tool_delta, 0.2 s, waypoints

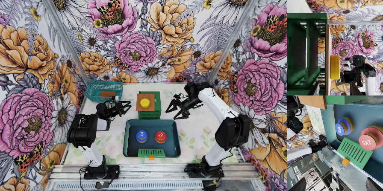R 156 650 393, -75 62 -22, 66 75 -11, 82. L -109 702 504, 88 -1 47, 0 -100 -1, 42. Camera 886, -1 77 64, 100 2 0

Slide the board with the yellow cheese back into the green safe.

R500500500500500500501 L499485521501499500499
